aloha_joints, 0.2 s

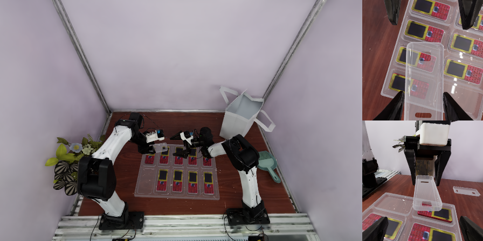R joints 29 124 60 64 -70 -1, 328 58 150, -16 99 -1, 99 16 3, 94. L joints -9 95 78 -63 28 66, 315 171 157, 7 -49 -87, -98 -19 2, 52. Camera -127 56 903, 65 -5 -76, -4 -100 3
[-0.155, 1.655, 1.365, -1.101, 0.490, 1.160, 0.55, 0.514, 2.161, 1.056, 1.121, -1.228, -0.018, 1.00]

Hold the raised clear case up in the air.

[-0.158, 1.636, 1.360, -1.106, 0.518, 1.162, 0.53, 0.554, 2.193, 1.101, 1.101, -1.186, 0.020, 1.00]
